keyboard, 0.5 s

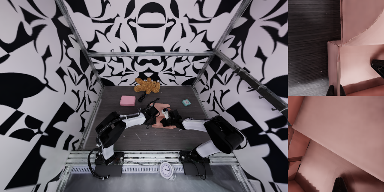R 166 786 323, -52 79 32, 84 41 36, 0. L 76 762 312, 29 93 24, 96 -28 -8, 8. Camera 802, 0 78 62, 100 0 0

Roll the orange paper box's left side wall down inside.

L> a10 r24 s12 k8 e1 l4 z48
